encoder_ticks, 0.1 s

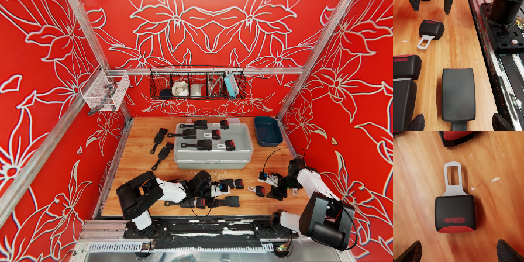R joints -23 72 38 -59 -22 -94, 174 -311 55, 10 37 -92, 94 -33 -3, 73. L joints -58 95 33 26 30 20, 129 -69 64, -7 -85 -52, -100 7 2, 69. Camera -129 66 887, 65 0 -76, 0 -100 0
1788,2869,2476,1374,1798,975,73,1385,3134,2419,2348,2388,2272,69

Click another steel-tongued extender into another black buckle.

1698,2919,2478,1333,1674,805,74,1385,3134,2419,2348,2388,2272,70
